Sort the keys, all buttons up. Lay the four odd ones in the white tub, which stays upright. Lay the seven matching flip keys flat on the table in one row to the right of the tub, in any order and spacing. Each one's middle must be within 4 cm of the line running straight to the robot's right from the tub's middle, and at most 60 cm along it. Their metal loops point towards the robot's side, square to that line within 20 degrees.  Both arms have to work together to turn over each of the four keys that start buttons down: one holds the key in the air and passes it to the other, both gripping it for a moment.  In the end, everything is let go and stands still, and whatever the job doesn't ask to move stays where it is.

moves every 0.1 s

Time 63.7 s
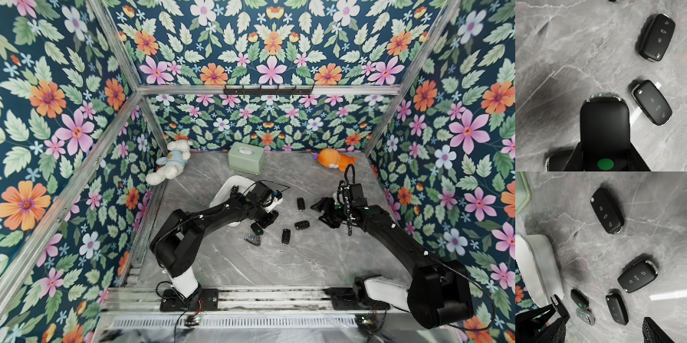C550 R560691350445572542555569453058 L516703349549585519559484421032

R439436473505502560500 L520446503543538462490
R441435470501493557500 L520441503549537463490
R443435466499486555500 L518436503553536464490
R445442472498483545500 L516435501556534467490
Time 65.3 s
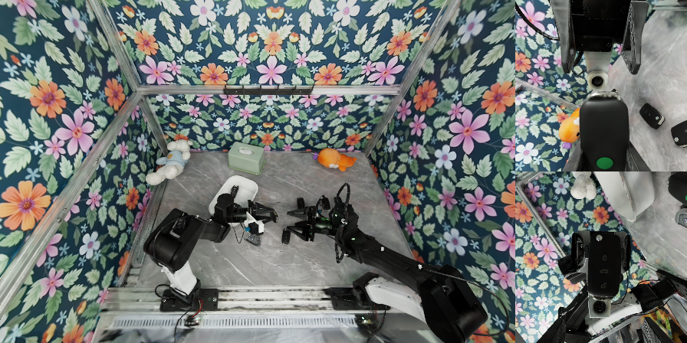C550 R530674335405518525502584446058 L519681344600506505498583444032

R499494502 L500486500507502496490
R499495502 L500487500506501497490
R500497501 L500488500506501497490
L499489501505501497490
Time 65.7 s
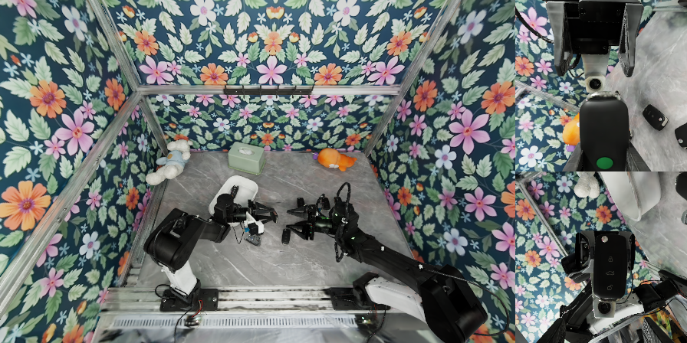C550 R529673335405517525501585448058 L519680343600504505499584446032

L499490501504501498490
L500493501
L501495501
L501496501
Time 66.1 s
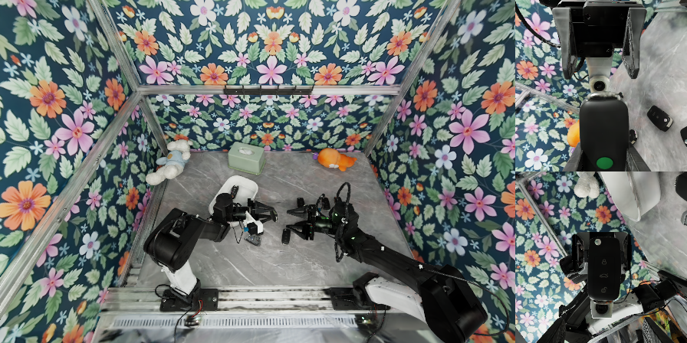C550 R529673335405517525501585448058 L518679344600503504500586448032

L501497500
L500498500
hold
hold
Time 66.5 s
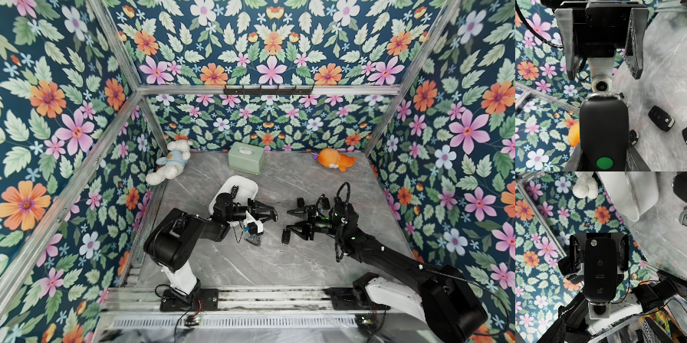C550 R529673335405518525502585448058 L519678344600503504500586449032

hold
hold
hold
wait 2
R495500502
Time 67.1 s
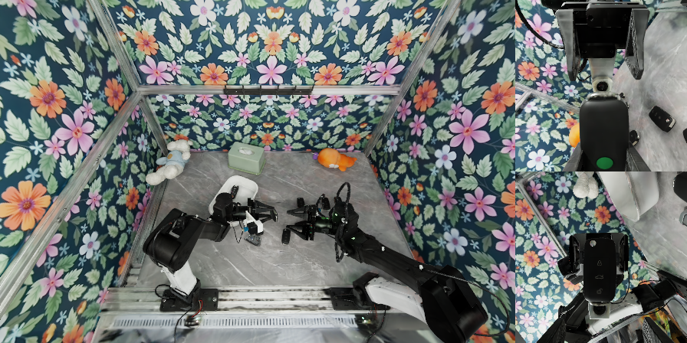C550 R529673335405518525502585448058 L518678344600503504500586449032

R490500503
R479501508501501501500
R471501513502502502500
R473502512501502502500
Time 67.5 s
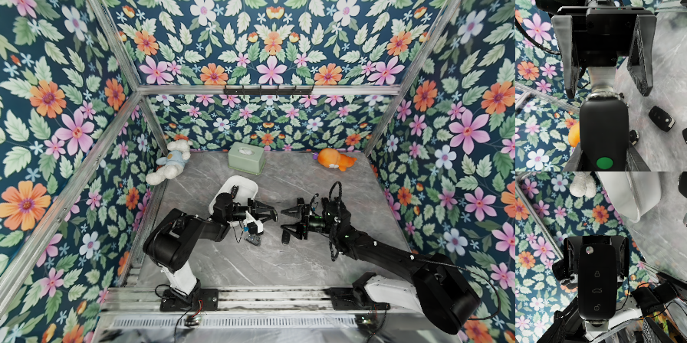C550 R523675336405519524504585448058 L518678344600503504500586449032

R478500509501501502500
R488496506
R493497504
R497498503
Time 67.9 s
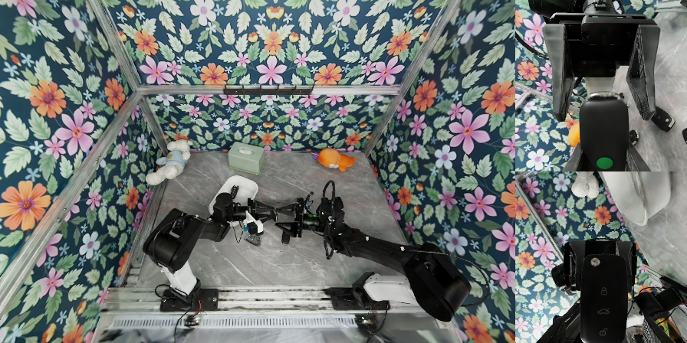C550 R519674338405518525503586450058 L518678344600503504500586449032

R498500501
R498501501
R498501501
R498501500
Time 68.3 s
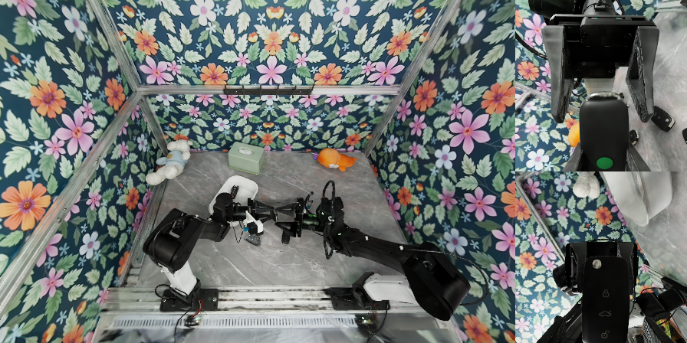C550 R519674338405517525502586449058 L518678344600503504500586449032

hold
hold
hold
hold
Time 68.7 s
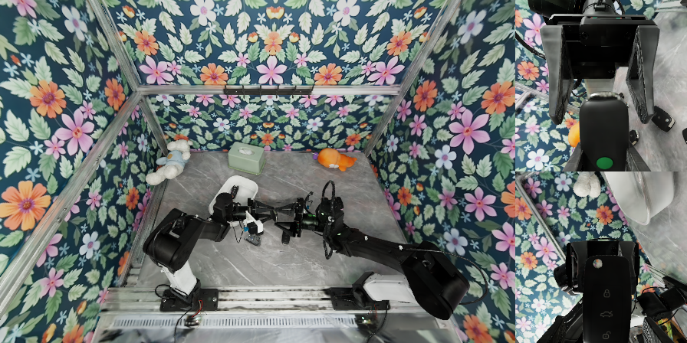C550 R519674338405516525501586449058 L518678344600503504500586449032

hold
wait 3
R500501500500500499460
R500502500500500499460
R500502500500500499475
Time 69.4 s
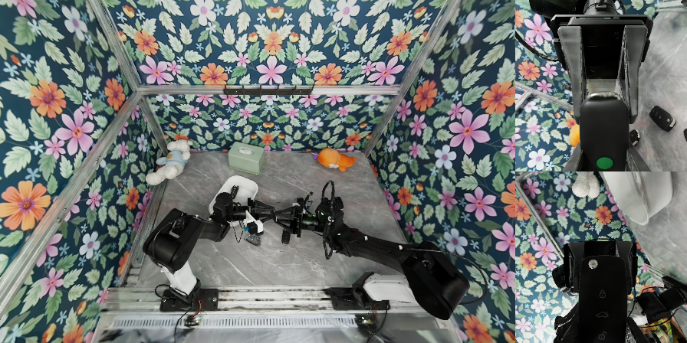C550 R519674338405517525502586448032 L518678344600503504500586449032

R500500500500500500484
R500500500500500500484
R500500500500500500484
L500501499499500500524
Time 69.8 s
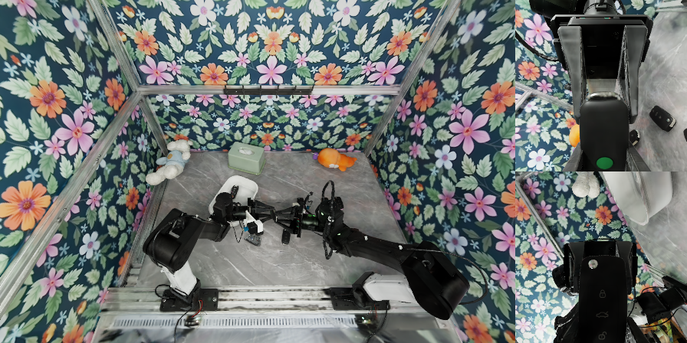C550 R519674338405517525502586448032 L518678344600503504500586449032

L500501499499500500524
L500501499499500500518
hold
R507499498 L492500499
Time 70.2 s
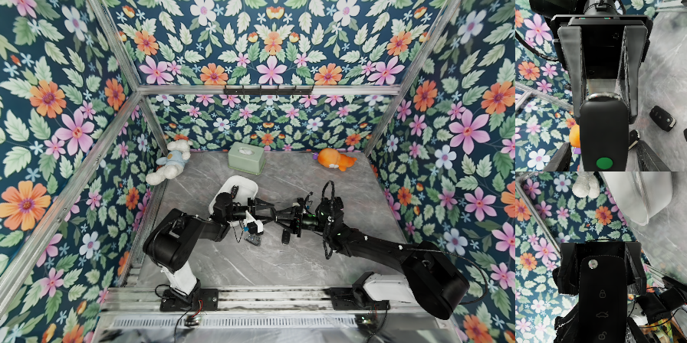C550 R519674338405517525502586448032 L518678344600503504500586449055

R514498496 L485500499
R531510502506505490490 L473518502490490508500
R546522507512510481490 L464537504480481516500
R554537517518514467490 L466553500474473530492
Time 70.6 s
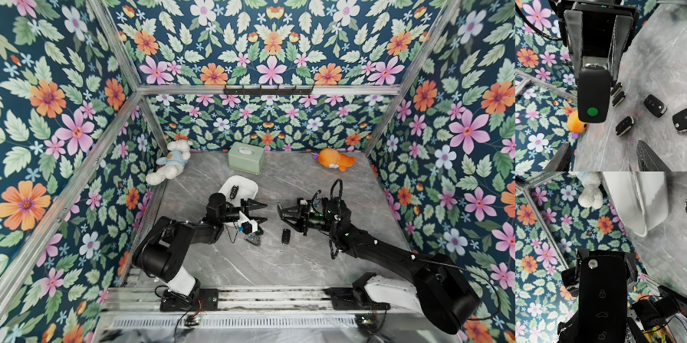C550 R525673340407519531503589454032 L512678344599506510500584446055

R555550526520516457490 L470565499471469542492
R554555531520514449490 L473567497473473552495
R555548535520510446490 L474567494475479558500
R554539536519504444490 L471561496480487562500
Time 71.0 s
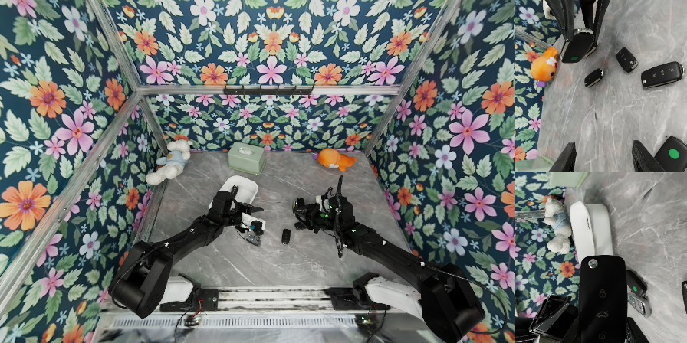C550 R542686350430549552540587471032 L508688346581550530485568428047

R555537536516500442490 L468555493483493564500
R554538533511494440490 L466553492486501565500
R555537531506491440490 L465550491488506566500
R554534530502486441490 L466544491490512564500
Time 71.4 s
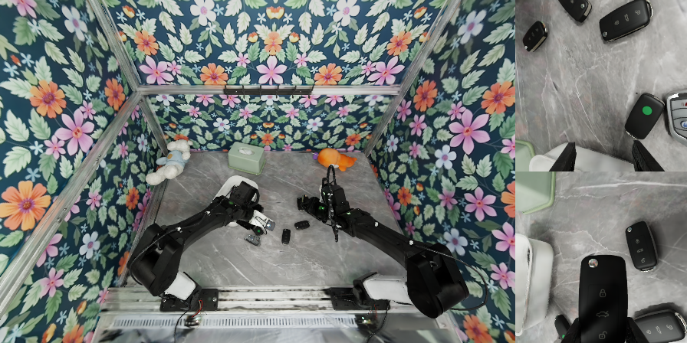C550 R555696363462573557581556483032 L506698348542588523453543423047

R553532528499484442490 L467537493492515561500
R549534529496483447490 L471530494494516553500
R544536529495483452490 L475525494495516546500
R532542519496488468490 L480520493496513535500
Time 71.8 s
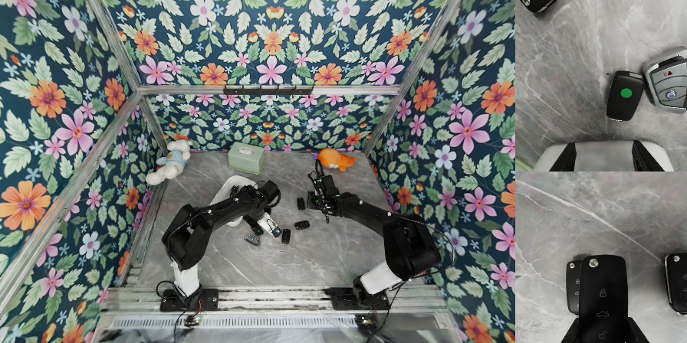C550 R566707374492585552599511497032 L505705349502598517429514431047

R520545510498494482490 L486515495496511525500
R513538499498498491490 L487511495497507517500
R510534494497500495490 L487508495497504512500
R509521494498501497490 L489507494497503509500
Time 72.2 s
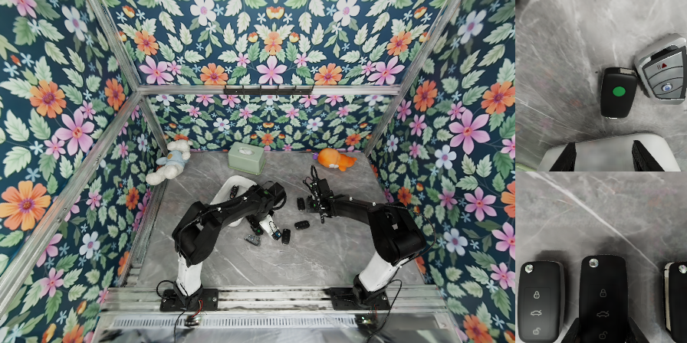C550 R568718375499587549600501502032 L504707349492598517424505435047

R508512496 L491507494497502508500
R507508496 L492507495496502507500
R508507495 L492507495496502507500
R508509493497501498490 L493507495497502506500
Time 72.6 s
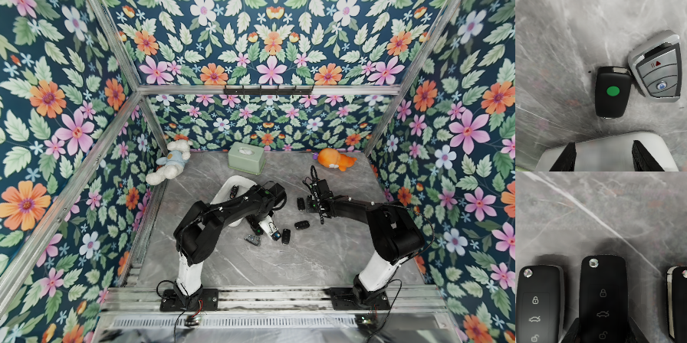C550 R568718375498586550600501502032 L502708348488598516423501436047

R508509492497501498490 L495505496498501504500
R508508493497501498490 L497502497
R506506495 L499501499
R503503498499501499524 L499501499
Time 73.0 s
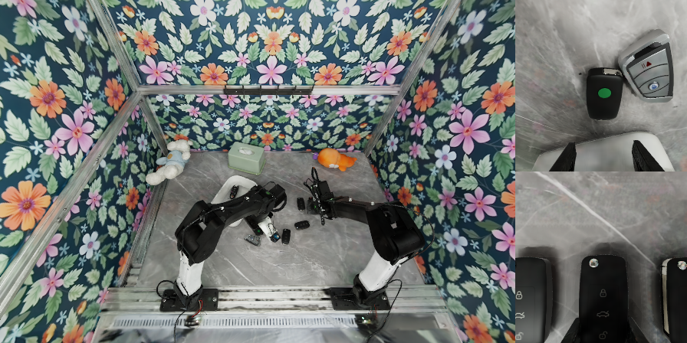C550 R570720374500587549600500501032 L501708347486598515423498436047

R501502498499500500524
R500501498499500500518
R500501498
hold
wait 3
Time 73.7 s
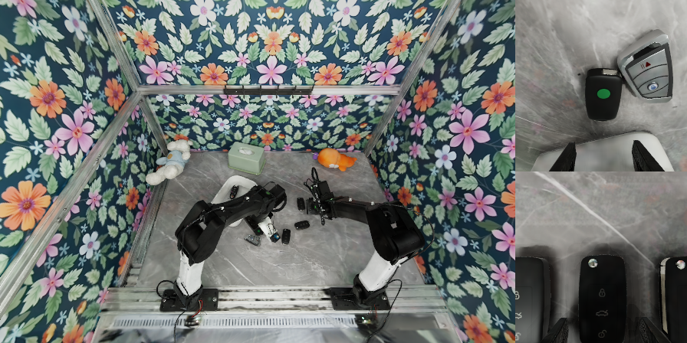C550 R570720374500587549600499501054 L501708347486598514423498436047

hold
hold
hold
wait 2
L500508500500502500500
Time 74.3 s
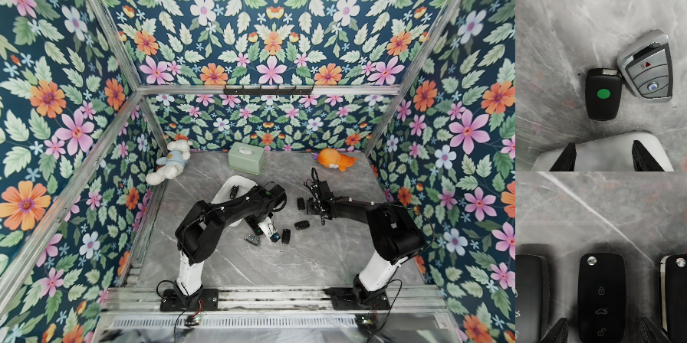C550 R570720373501588548600499501054 L501708347486598514423498436047

L500515500500505500500
L500526504501505499500
L502532508502505498500
L500531508501503499500
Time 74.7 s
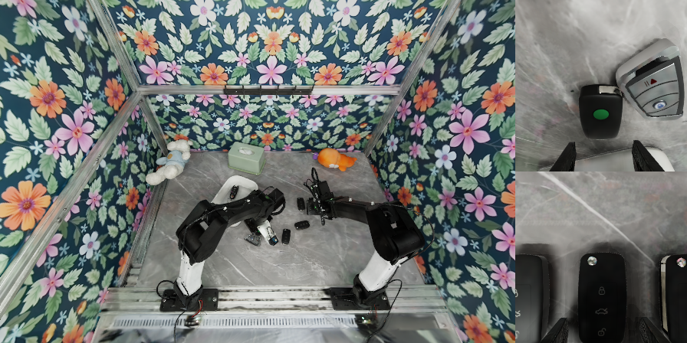C550 R570720373500588548600499501054 L501715347486598515420498440047

L498526506
L498515505
L498508504
L499504504
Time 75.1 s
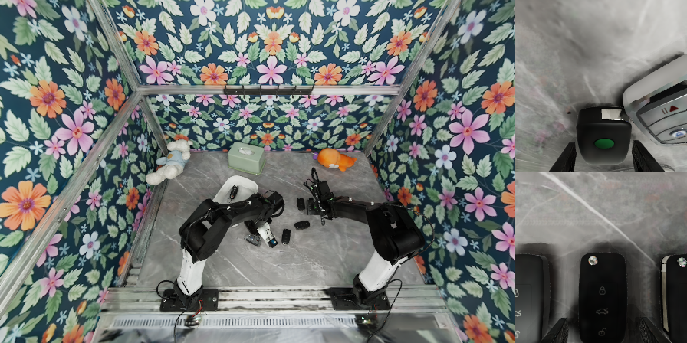C550 R570720373500588548600499501054 L501720347487598516419499441047

L498504503
L496504502
L496504501
L496503501
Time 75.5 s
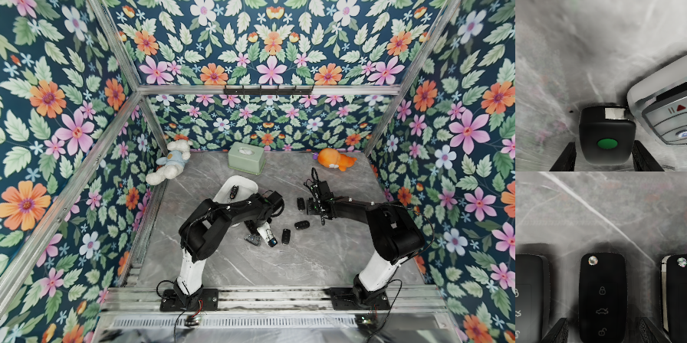C550 R570720373500588548600499501054 L501720348488598516419500441047

L497502500
hold
hold
hold
hold
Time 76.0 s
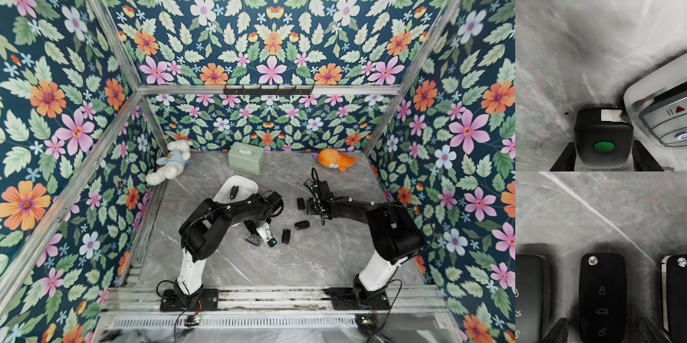C550 R570720373500588548600499501054 L501721348487598516419499441047

L500500500499500500467
L500500500499500500467
R500493499 L500500500499500500482
R500486497 L500499500500500501483
